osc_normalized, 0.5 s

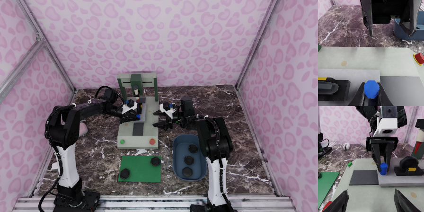R 394 -8 126, -10 99 -13, 100 10 -2, 67. L 418 97 95, 9 -87 -48, -99 -11 1, 19. Camera -123 -116 898, 62 10 -78, 12 -99 -3

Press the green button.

[-0.003, -0.001, -0.006, 0.002, -0.006, 0.007, -0.43, -0.003, 0.052, 0.048, 0.000, 0.003, 0.008, 0.24]
